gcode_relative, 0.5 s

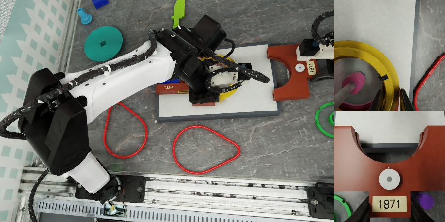R 331 -236 57, -2 52 -86, 100 6 1, 50. L 256 19 79, -1 -33 -94, -100 -8 4, 20. Camera -1 3 712, 31 21 -93, 7 -98 -20

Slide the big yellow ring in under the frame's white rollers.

T1 G91 G1 X0.0 Y0.0 Z0.0 A0.0 B0.0 C0.0 S10.0
T2 G91 G1 X-2.5 Y9.8 Z28.2 A-0.1 B0.2 C0.0 S19.4
